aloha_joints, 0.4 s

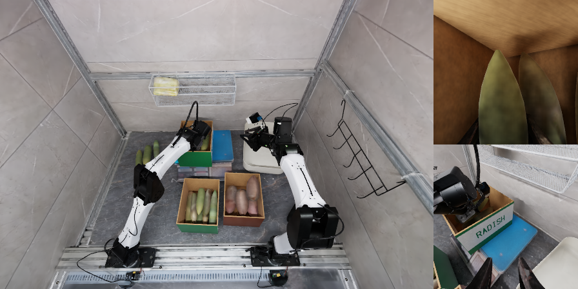R joints 0 86 78 -22 -42 -22, 425 -193 323, 64 67 -37, 72 -69 0, 30. L joints -34 139 137 -66 -39 -15, 511 91 172, 60 36 -72, -3 -88 -47, 45. Camera -109 -72 913, 63 1 -78, -1 -100 -2
[-0.587, 2.421, 2.394, -1.159, -0.686, -0.256, 0.48, 0.001, 1.496, 1.360, -0.387, -0.729, -0.377, 0.32]

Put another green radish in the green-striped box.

[-0.590, 2.423, 2.402, -1.167, -0.687, -0.259, 0.59, 0.001, 1.496, 1.360, -0.387, -0.729, -0.377, 0.32]
